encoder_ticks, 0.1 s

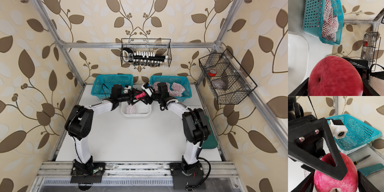R joints 20 106 73 6 -39 -18, 443 -28 195, 43 83 -36, 89 -46 -1, 69. L joints -24 113 74 16 43 -76, 443 -9 187, 35 -90 -28, 12 -25 96, 76. Camera -126 -47 890, 63 1 -78, 0 -100 -1
2278,3254,2875,2115,1607,1845,69,1776,3328,2887,2226,2533,1185,76

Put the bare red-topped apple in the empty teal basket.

2279,3252,2876,2112,1602,1842,94,1776,3329,2887,2238,2528,1178,68
